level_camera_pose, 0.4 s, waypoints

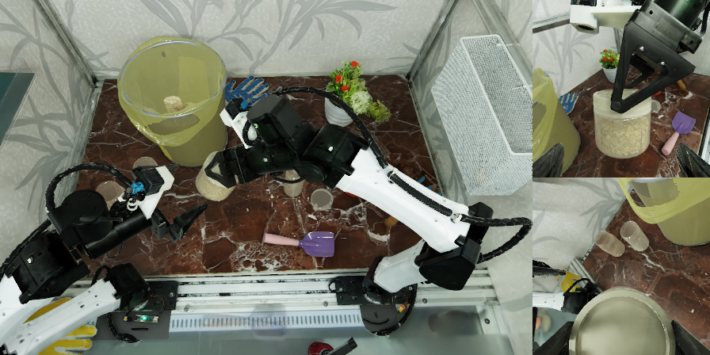R -76 570 327, -75 63 20, 60 52 61, 79. L -146 561 269, 73 24 64, 63 12 -77, 93. Camera 887, 1 89 46, 100 -1 0
R481643332425563520560552561079 L463640317573524564563512423093

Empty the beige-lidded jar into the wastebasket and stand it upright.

R481643332425563520560552561039 L470643323574519564563512424094
